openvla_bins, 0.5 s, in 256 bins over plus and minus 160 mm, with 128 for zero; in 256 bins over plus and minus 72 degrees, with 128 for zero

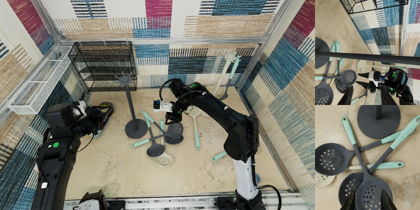R 53 78 760, -44 59 67, 9 -72 69, 34. L -204 29 602, 45 -39 80, 34 -75 -56, 38. Camera 795, -1 -63 -78

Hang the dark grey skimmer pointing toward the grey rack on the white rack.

58 175 139 144 121 93 94 128 128 128 128 128 128 107
